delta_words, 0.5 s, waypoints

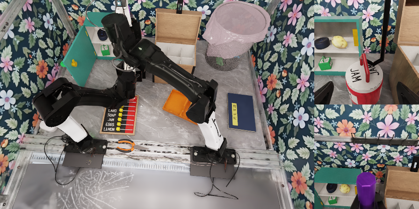R -105 447 588, 1 12 99, 100 -3 -1, 18. L -118 687 577, 2 11 99, 100 2 -2, 89. Camera 878, 0 89 46, 100 0 0

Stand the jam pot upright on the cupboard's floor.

R close 17 L right 2 up 6 away 7 tipaway 1 open 1
